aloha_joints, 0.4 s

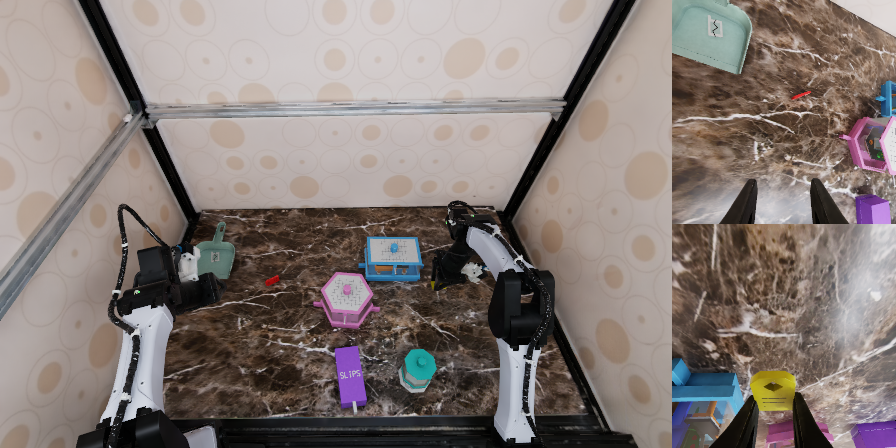R joints 4 130 113 -74 -14 90, 433 -238 62, -5 24 -97, -100 -6 3, 25. L joints 19 72 63 -48 23 -4, 320 343 198, 60 -21 -77, 14 -92 36, 36. Camera -109 38 907, 67 2 -74, 2 -100 -1
[0.333, 1.259, 1.104, -0.836, 0.405, -0.063, 0.38, 0.064, 2.269, 1.966, -1.293, -0.241, 1.571, 0.27]

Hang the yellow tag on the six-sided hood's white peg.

[0.333, 1.259, 1.104, -0.836, 0.405, -0.063, 0.39, 0.147, 1.910, 1.659, -1.260, -0.067, 1.434, 0.20]
